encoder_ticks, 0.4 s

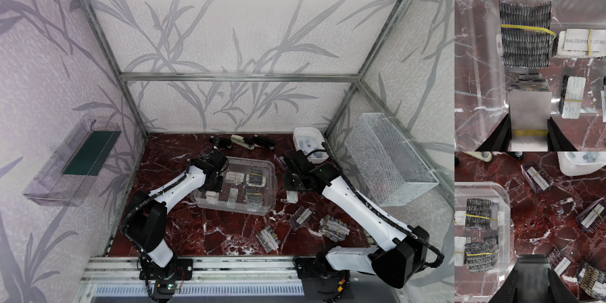R joints 29 75 69 -61 17 34, 278 -200 187, 46 -7 -88, -14 -99 0, 31. L joints -32 94 71 -52 -8 -24, 308 135 105, 28 -3 -96, -13 -99 -1, 45. Camera -120 76 883, 63 -1 -77, -1 -100 1
2383,2906,2835,1349,2244,2437,31,1686,3118,2857,1453,1957,1777,45

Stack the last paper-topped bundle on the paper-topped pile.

2383,2906,2835,1349,2244,2437,22,1684,3118,2852,1465,1966,1775,0
